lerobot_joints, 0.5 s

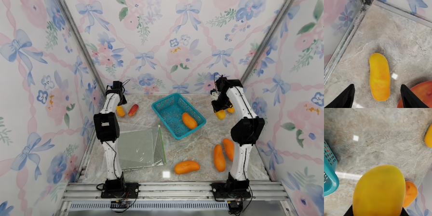R joints 3 125 131 -90 7 -13, 438 -302 179, 11 -12 -99, 26 -96 14, 42. L joints 6 133 120 -48 -17 -17, 558 412 113, 43 32 -84, 48 -87 -9, 69. Camera -113 73 882, 63 0 -78, 0 -100 0
{"right_j1.pos": 3.1, "right_j2.pos": 125.5, "right_j3.pos": 131.1, "right_j4.pos": -89.6, "right_j5.pos": 7.4, "right_j6.pos": -12.6, "right_grip.pos": 45, "left_j1.pos": 6.0, "left_j2.pos": 132.8, "left_j3.pos": 119.9, "left_j4.pos": -48.4, "left_j5.pos": -16.6, "left_j6.pos": -17.1, "left_grip.pos": 74}

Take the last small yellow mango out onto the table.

{"right_j1.pos": -7.5, "right_j2.pos": 124.4, "right_j3.pos": 133.5, "right_j4.pos": -86.8, "right_j5.pos": 7.5, "right_j6.pos": -20.0, "right_grip.pos": 40, "left_j1.pos": 6.0, "left_j2.pos": 132.8, "left_j3.pos": 119.9, "left_j4.pos": -48.4, "left_j5.pos": -16.6, "left_j6.pos": -17.1, "left_grip.pos": 75}
